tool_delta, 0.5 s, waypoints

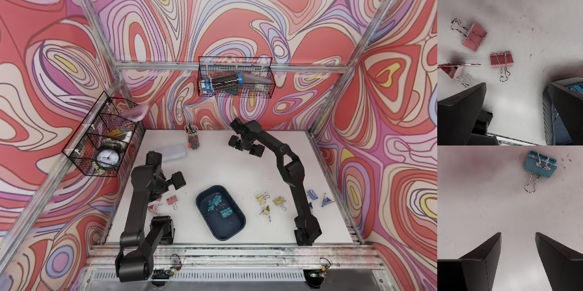R 163 794 627, 13 96 25, 89 0 -45, 38. L -212 738 354, 10 97 23, 90 -19 40, 70. Camera 883, 1 76 64, 100 -1 0

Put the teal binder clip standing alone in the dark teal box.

R577535529495507522500 L500500500500500500499
